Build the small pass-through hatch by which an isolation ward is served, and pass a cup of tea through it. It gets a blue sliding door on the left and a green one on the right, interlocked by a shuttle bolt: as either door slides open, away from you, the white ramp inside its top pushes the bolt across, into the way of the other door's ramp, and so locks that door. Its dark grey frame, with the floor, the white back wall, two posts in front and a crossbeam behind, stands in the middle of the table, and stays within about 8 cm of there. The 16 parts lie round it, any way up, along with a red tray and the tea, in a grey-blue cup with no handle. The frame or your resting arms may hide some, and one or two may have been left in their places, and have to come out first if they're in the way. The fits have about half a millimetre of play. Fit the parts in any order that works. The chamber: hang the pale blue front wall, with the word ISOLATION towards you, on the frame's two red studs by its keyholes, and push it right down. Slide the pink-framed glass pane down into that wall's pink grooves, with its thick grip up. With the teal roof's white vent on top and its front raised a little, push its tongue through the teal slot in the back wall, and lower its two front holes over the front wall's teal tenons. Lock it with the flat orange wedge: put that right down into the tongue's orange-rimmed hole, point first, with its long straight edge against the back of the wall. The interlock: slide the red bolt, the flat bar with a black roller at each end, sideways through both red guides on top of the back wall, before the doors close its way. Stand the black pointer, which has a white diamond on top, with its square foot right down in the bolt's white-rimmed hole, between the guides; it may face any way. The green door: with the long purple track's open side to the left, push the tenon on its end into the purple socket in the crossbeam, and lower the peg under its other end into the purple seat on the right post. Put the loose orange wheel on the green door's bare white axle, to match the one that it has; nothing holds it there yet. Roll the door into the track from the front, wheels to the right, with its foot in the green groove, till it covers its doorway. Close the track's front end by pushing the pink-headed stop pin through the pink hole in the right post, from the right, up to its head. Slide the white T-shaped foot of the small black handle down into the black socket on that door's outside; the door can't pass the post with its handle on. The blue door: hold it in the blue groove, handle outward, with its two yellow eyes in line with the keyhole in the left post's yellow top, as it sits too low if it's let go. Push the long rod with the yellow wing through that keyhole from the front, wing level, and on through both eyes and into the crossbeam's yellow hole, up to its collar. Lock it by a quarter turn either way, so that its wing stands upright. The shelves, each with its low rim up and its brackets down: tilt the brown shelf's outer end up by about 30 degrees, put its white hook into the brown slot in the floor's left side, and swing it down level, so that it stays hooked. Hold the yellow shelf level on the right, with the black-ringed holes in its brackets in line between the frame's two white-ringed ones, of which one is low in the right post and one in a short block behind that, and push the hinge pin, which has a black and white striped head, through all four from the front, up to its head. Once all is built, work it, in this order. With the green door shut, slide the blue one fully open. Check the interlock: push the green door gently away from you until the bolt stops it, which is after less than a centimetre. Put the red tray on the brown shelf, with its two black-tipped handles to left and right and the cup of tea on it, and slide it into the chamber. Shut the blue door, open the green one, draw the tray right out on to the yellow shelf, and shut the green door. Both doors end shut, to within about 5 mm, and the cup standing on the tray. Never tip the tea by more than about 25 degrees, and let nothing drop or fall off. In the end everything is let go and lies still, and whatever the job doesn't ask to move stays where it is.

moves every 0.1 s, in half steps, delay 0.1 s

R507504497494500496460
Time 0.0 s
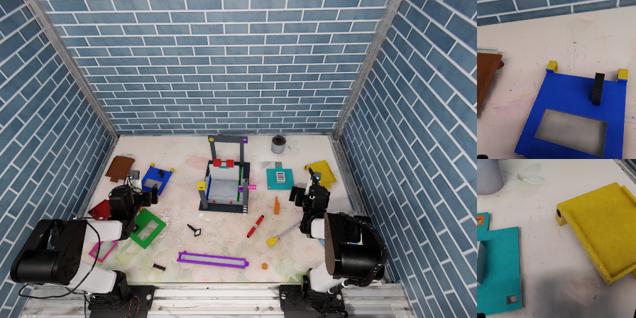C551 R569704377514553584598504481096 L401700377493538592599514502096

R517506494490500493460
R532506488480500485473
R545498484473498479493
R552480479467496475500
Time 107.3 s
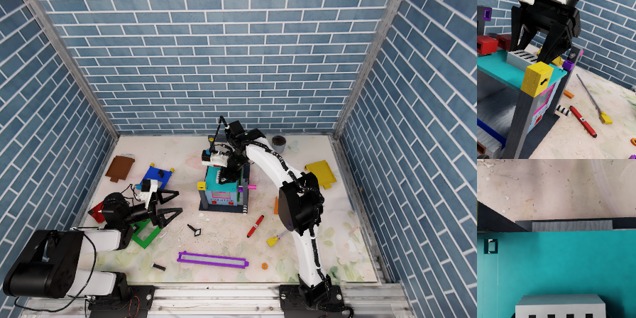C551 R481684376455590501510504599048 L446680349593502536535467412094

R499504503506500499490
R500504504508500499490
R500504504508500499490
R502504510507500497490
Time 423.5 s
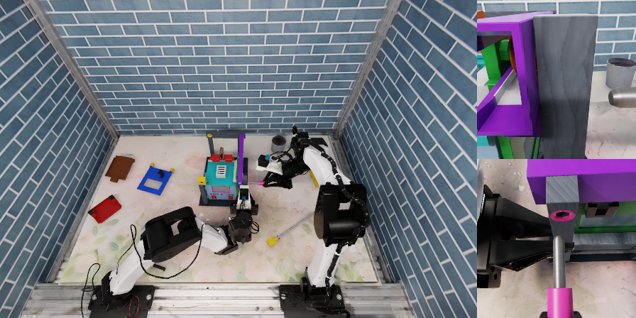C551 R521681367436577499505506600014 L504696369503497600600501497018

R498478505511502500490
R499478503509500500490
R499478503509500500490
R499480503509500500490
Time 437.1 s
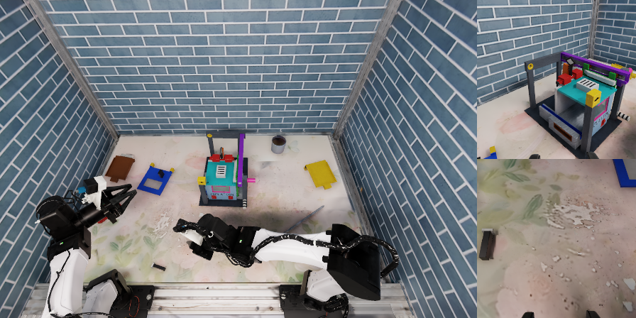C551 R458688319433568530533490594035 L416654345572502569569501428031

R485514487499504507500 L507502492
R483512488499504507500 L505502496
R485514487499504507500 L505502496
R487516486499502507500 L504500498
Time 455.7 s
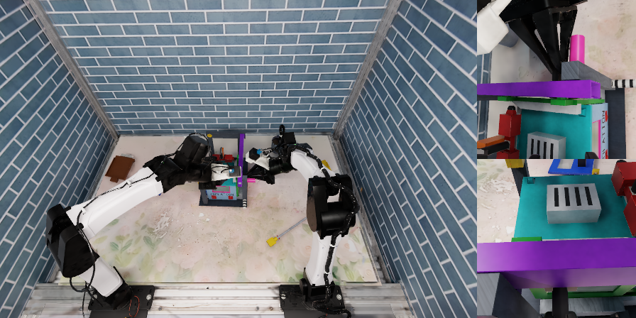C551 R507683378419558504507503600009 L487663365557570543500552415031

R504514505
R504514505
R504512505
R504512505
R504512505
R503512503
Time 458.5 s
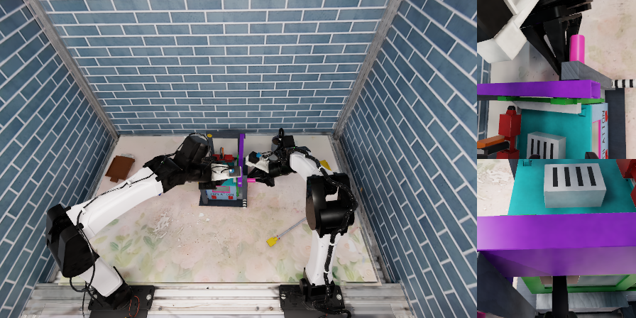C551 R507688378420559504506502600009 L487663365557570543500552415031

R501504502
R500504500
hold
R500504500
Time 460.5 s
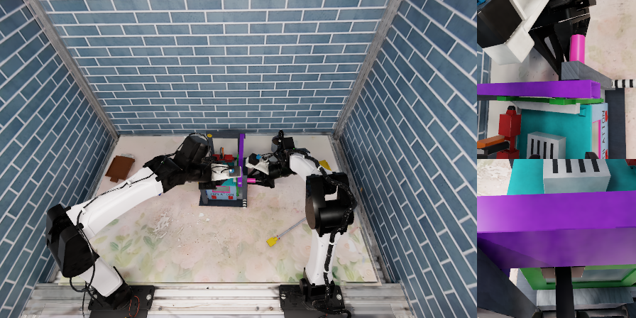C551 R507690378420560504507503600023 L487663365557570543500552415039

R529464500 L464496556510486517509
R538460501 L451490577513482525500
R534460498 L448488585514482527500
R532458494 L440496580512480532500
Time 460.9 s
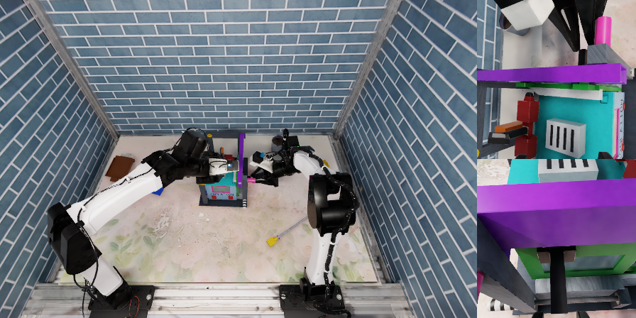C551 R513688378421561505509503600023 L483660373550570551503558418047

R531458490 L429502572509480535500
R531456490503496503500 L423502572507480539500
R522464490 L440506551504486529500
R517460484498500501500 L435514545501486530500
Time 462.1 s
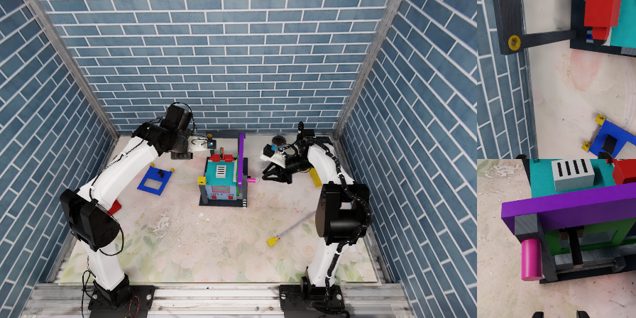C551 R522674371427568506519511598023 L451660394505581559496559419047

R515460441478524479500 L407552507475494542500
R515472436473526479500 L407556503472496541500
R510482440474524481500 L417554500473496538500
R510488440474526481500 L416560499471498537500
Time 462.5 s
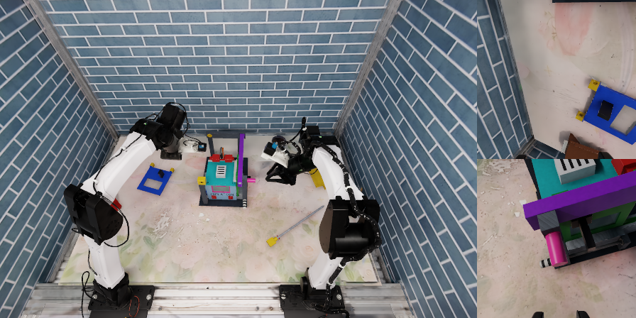C551 R524668364435576508531517593023 L438666396490586551490550414047

R513494441473528479500 L417564496467500539500
R513496446477526482500 L428560495470502536500
R514498448478526481500 L431568494468504536500
R514502448478528479500 L433576493466506535500
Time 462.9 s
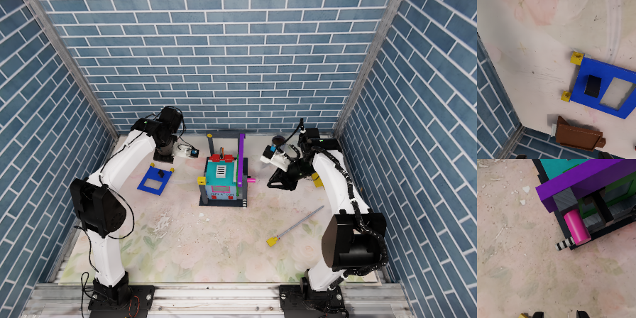C551 R525668357444583506546525585023 L428675396477589540484537408047

R512502455481526482500 L441574491467506533500
R515504456480528480500 L447590495465508534500
R515508456480530480500 L454598496466512535500
R514508458483528481500 L461596496468512532500
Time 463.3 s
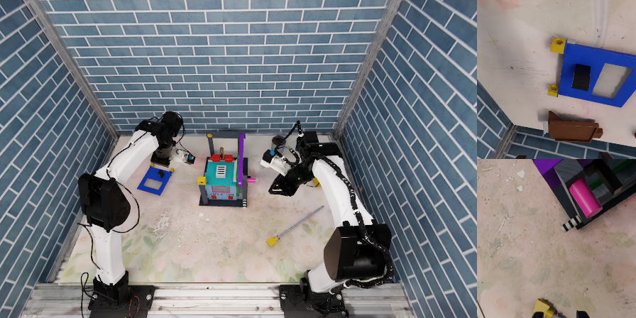C551 R526670352451587504557528577023 L423683397469590531478525406047

R517512455482530480500 L466588498474510529500
R521516455480536476500 L469574503478510525500
R522522453479540472500 L473550503485506520500
R524524452478542470500 L476536500488504517500
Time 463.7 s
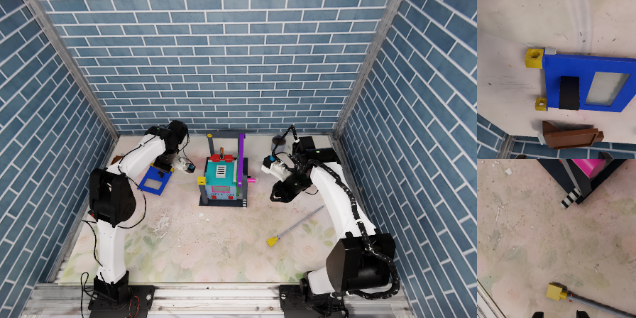C551 R528673347461592501571529565023 L422693398462589526471516406047

R528526455480544470500 L478528495488502512500
R529528458482546471500 L478526490488502512500
R531530462484548470500 L480526489485500511500
R532530464486548469500 L479524488485500511500
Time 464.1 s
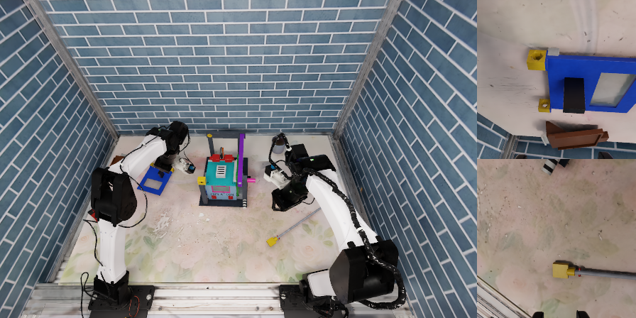C551 R531678340475597497585524546023 L421694398461588527470516406047

R532530468489548466500 L482520490489500509500
R532530470491548465500 L489510494492500506500
R534530474495548465500 L494500496
R536528477497548464500
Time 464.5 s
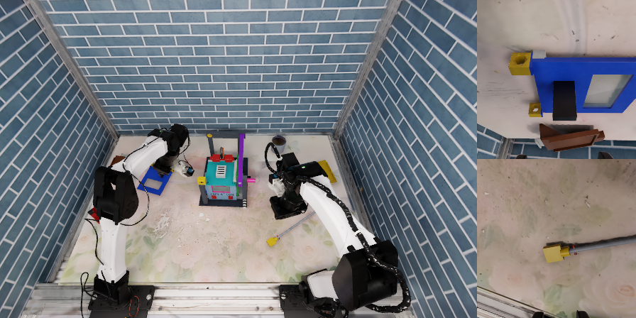C551 R534685334491599491597510523023 L419697397458588522470509405047

R535528480501548464500
R532526483503548463500 L501496502
R533526485507548462500 L502498504
R532526488509546461500
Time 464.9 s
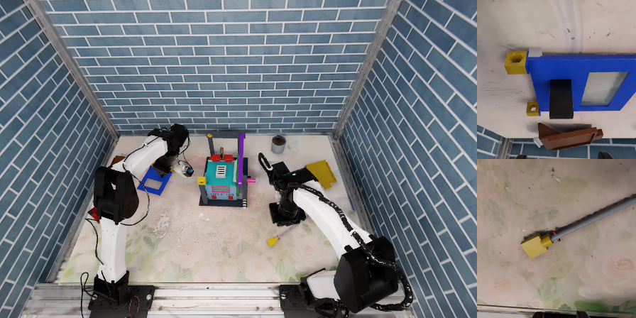C551 R537691331506599489600494502023 L419696397458588522470509405047

R532526492512546459500
R532528492514546458500
R531526497519546459500
R530524498521544460500
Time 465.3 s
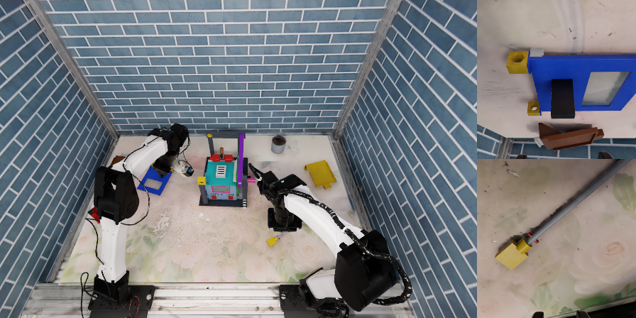C551 R539695328520597490596478485023 L419696398458588522470509405047

R527520501526544460500
R524518505528542461500
R520516506533540461500
R519512507537538461500
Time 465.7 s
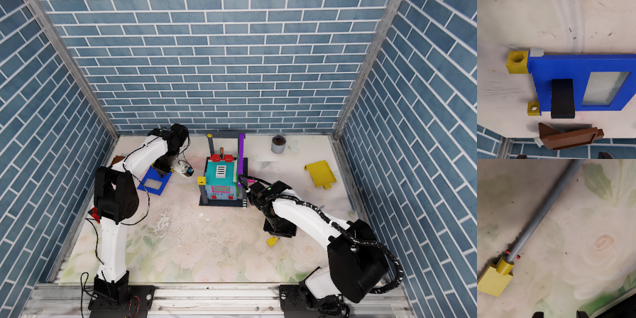C551 R540699327535593493587465465023 L419696398458588522470509405047

R513510509541538464500
R510506513543536465500
R505504515548534470500
R501502517551532472500
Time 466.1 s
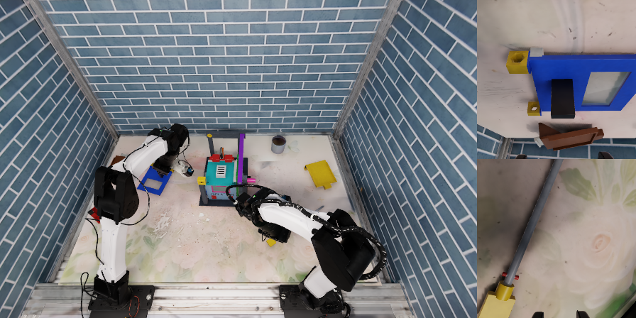C551 R539702327548587501574460446023 L419696398458588522470509405047

R494500520553532476500
R492500521554530480500
R495494522544522485500
R494490525542518492500
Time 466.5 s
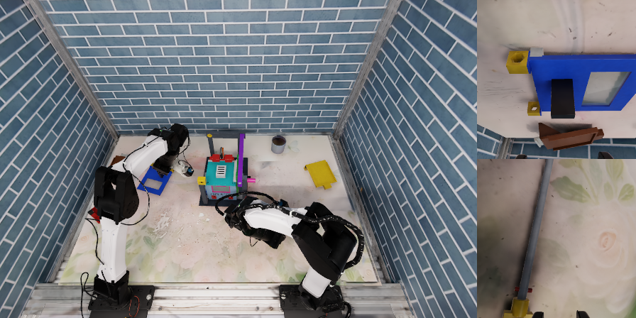C551 R536705328557581511562466429023 L419696398458588522470509405047

R493488527537516494500
R492490526535514495500
R493492523530510493500
R501492522525506493500
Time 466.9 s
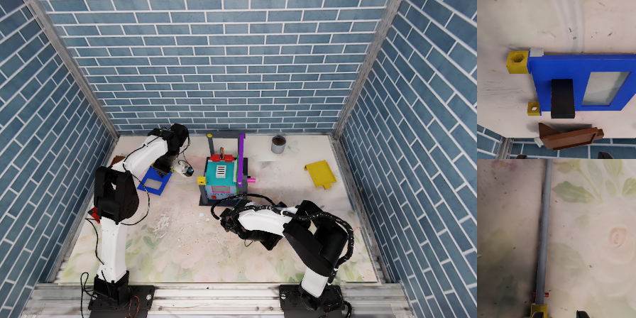C551 R535706329558579517555477420023 L419696398458588522470509405047

R506494524522504495500
R512496526521504493500
R514494520516502493500
R515492513511500491500
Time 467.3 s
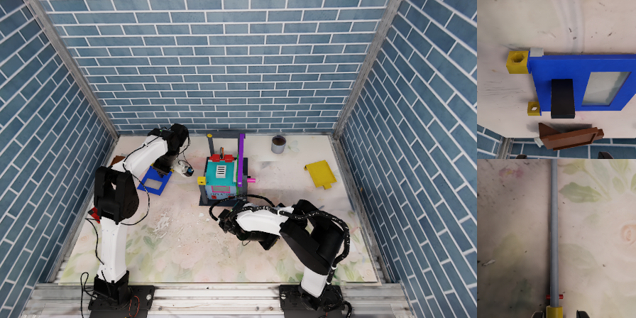C551 R533706331558579522553484417023 L419696398458588522470509405047

R518490510508498490500
R519490507506498489500
R519490507503498488500
R518488505503498488500
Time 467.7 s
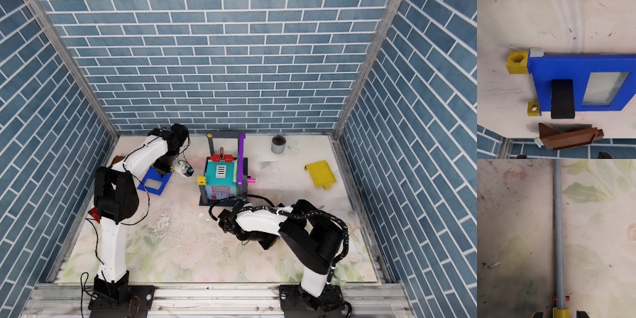C551 R533707332558578523553486416023 L419697398458588522470509405047

R517490503501498488500
R515492500500498491500
R512494497499498494500
R507496497
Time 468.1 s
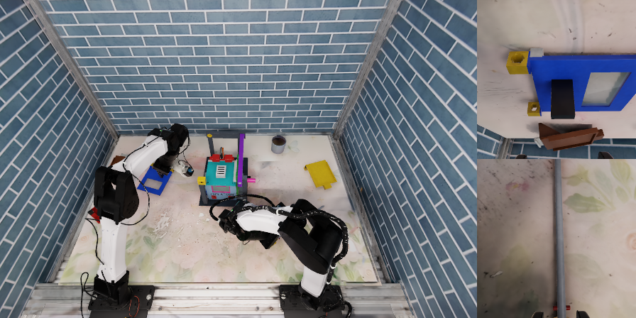C551 R535706333560576525553485416023 L419697398458588522470509405047

R504496498
hold
hold
hold
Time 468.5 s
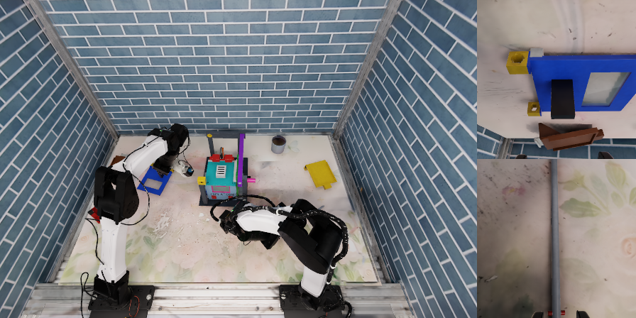C551 R536705333561575525553484416023 L419697398458588522470509405047

hold
R508510503 L493512503
R518522510 L487526506
R525534517 L475546509
R521536523502498505500 L472560506
R509530525505496506500 L477554508
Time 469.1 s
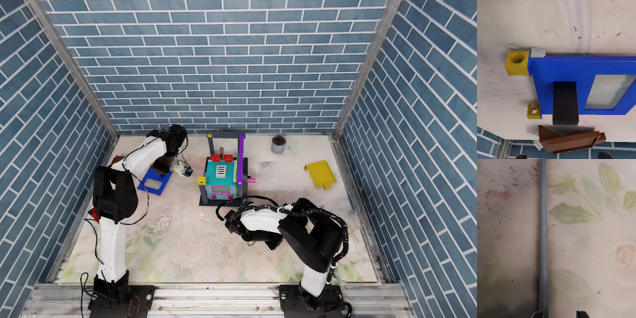C551 R542709332564574521550481416023 L416701399458588522471510405047

R503526525506494508500 L483546512
R498522525506494508500 L490538511
R499520522505496506500 L490536507
R499518522507496506500 L490534502
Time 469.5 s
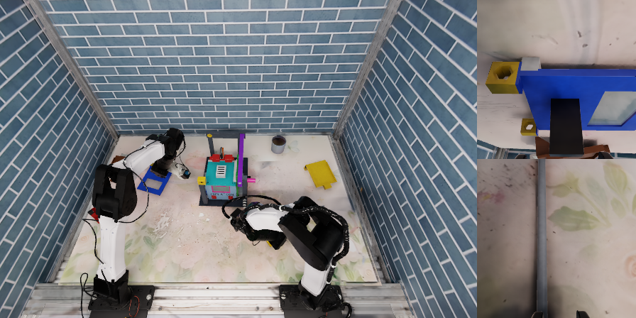C551 R544713334563575521551481416023 L413706401458588523471510405047

R498518521507496506500 L490530502
R501518517504496505500 L491528500
R497514517504496505500 L495522498
R497514517504496505500 L496518495
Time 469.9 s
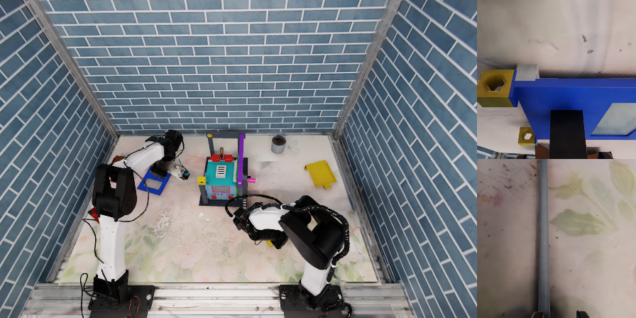C551 R546715335562575522551482416023 L412709401458588523470510405047

R498516516506496504500 L499516494
R500516515506498504500 L499514492
R498514514504498505500 L499514492
R492510512504498505500 L498514490
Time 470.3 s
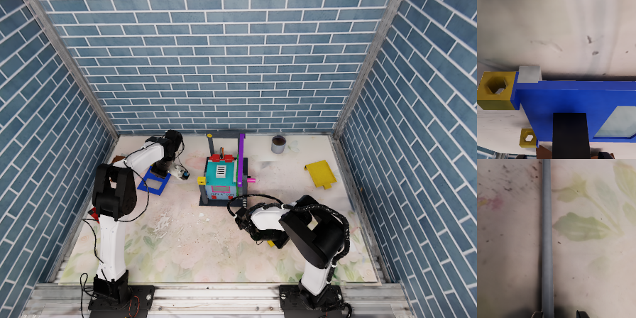C551 R547716336562575523551483416023 L412709402458588523470511405047

R490508511504498505500 L499510492
R492506510 L500506496
R491506509
R493506508
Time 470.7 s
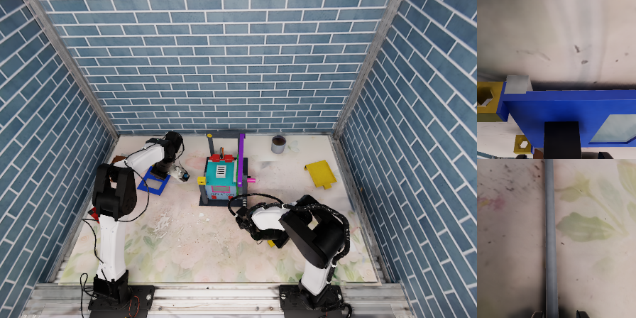C551 R547716337561575524552484416023 L411711401458588522470509405047

R495504504
R497504503
hold
hold
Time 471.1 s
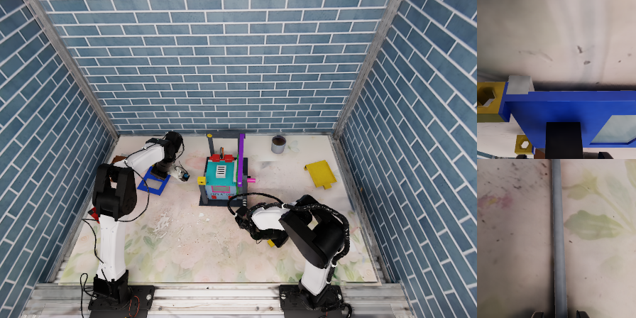C551 R546717337560576525552486416023 L411711401458588522470509405047

hold
hold
hold
R500498500499500498476 L500500500500500500460
R502498499499500498476 L500500500502500499460
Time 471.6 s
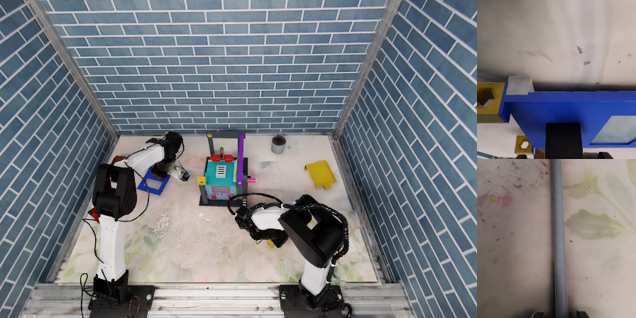C551 R546717337561576525552485416008 L411711401458588522470509405028

R500498500500500500492 L500500500502500499472
R499498498500500500493 L500500500500500500479
R499498498500500500493 L499500498500500500478
R500498500500500500493 L499500498500500500478
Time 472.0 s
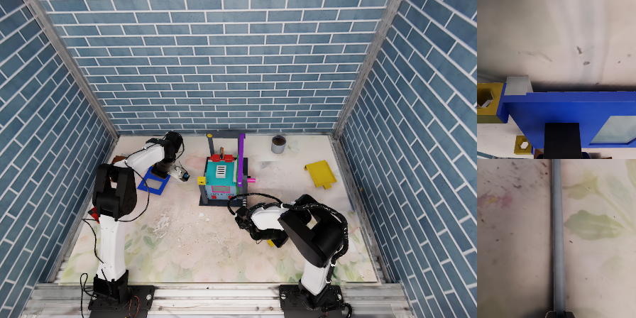C551 R546717337561575525552485416007 L411711401458588522470509405022

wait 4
R499482498 L501484497
R499466498 L501468497
R494434501 L502438499501500497490
R487404506503498503493 L503408501505500496490
R466400507508490507493 L510402502511502486490
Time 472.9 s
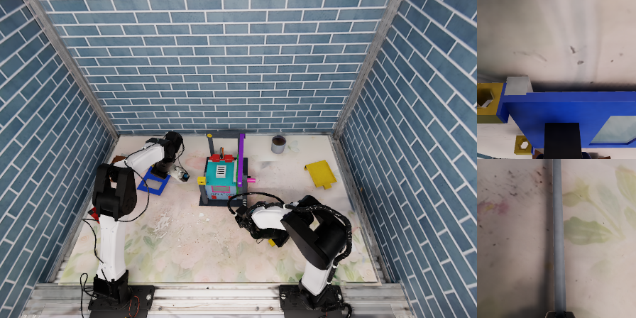C551 R546710338561575524553484416007 L412709400459589520470507405022

R452408502508484507493 L515404504520506480490
R446422498509482505493 L518408501523508474490
R464446499506488504493 L513424505521506479490
R462444498510490507493 L518430510522508477490
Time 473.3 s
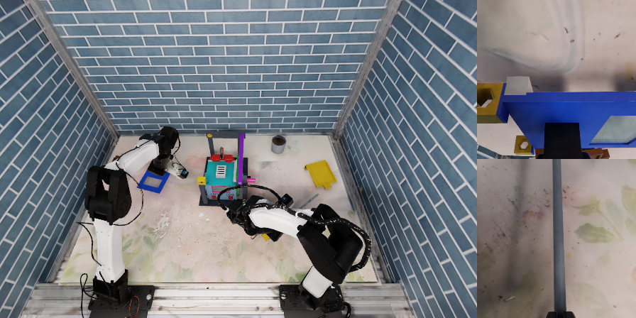C551 R537699338556576533562489422007 L414701397468592524468513406022

R456436496513488509493 L522434510524510476490
R439424497519482513493 L524430505525512473490
R455438498517488512493 L520428511525508478490
R460438494516488510493 L522422514529510476490
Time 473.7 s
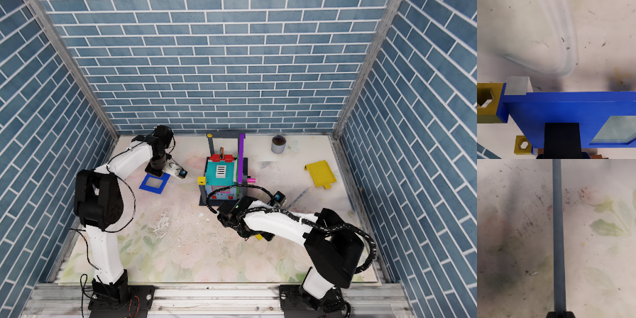C551 R529691337549577542569495428007 L416698395478593529467520408022

R456436491515488513493 L523424512530512475490
R442424489518482516493 L526426504531514471490
R455436494516488515493 L522428510529510476490
R460436490516488515493 L526424514531512477490
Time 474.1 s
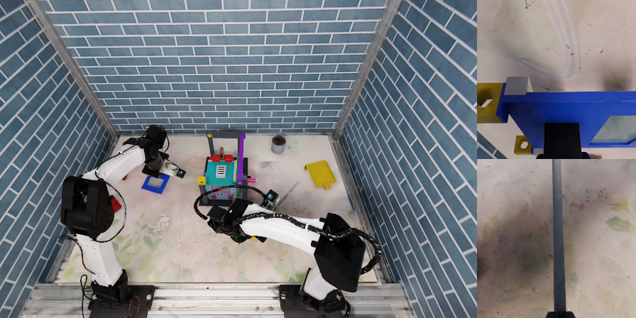C551 R521683335541576550576502435007 L418694393490593535465530411022

R456436485513486514493 L528426514532514474490
R443426480515480518493 L528426505533516472490
R457438487514486516493 L522428510531512477490
R460442485514486516493 L524424513533512476490
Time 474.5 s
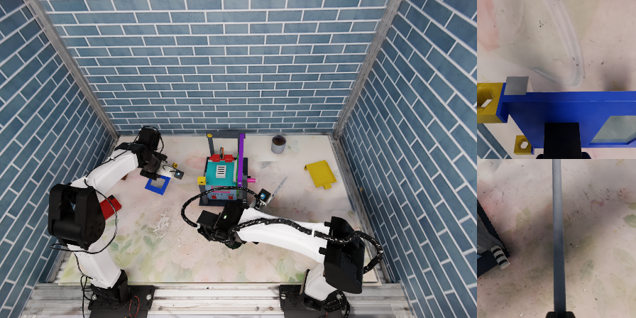C551 R512675332531576557582509443007 L420691390501591541464539415022

R454442481511484515493 L528424514537514475490
R438432475512480517493 L528428505536516473490
R452446482511484515493 L525428511533514476490
R452456480509484509493 L526424514535514475490
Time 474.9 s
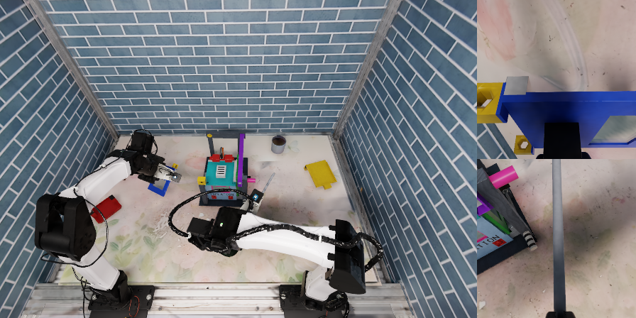C551 R504667328520575563586516452007 L422688386512587547464548420022

R445466475507482506493 L528426514539516474490
R426458468506478508493 L528428505538518472490
R442470478506484508493 L525428511536514477490
R444480477503484503493 L525424517538514476490
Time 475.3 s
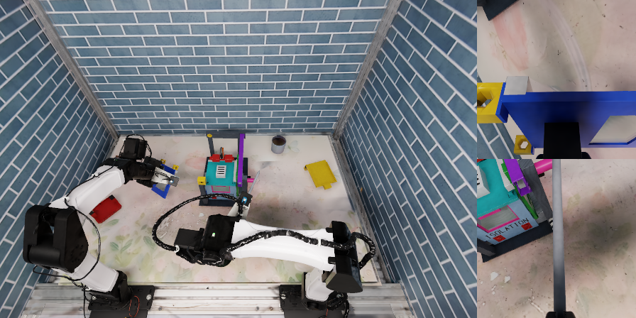C551 R495663323511575566591519463007 L423687383523582552465557426022

R437488473502482499493 L527426516538514476490
R418488465504478498493 L526430508537516475490
R437492473502482499493 L521430512535514480490
R442502474503482497493 L521428517536512482490
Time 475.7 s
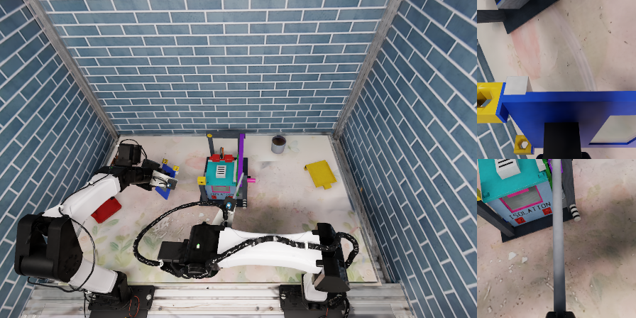C551 R485662318506574566594517472007 L425686381532576556467565431022

R439508473501482493493 L521428517536512482490
R423514465500478491493 L520430515535512480490
R437512473499482494493 L516432517530510484490
R443522475499484492493 L516428517532510483490
